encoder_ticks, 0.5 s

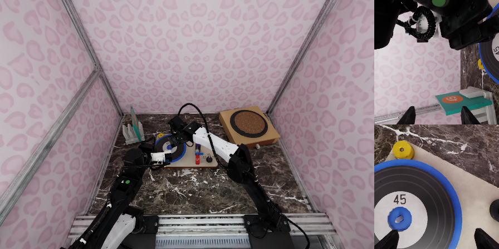R joints 49 139 133 -56 11 18, 410 114 133, 45 24 -86, 47 -89 -1, 83. L joints -15 44 29 2 -3 90, 310 227 251, 95 -21 -24, -24 6 -97, 49. Camera -115 61 888, 65 0 -76, -1 -100 -1
2600,3625,3562,1416,2171,2252,83,1872,2550,2373,2071,2009,3074,49

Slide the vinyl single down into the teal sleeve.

2607,3643,3556,1437,2183,2260,83,1872,2549,2372,2072,2009,3074,50
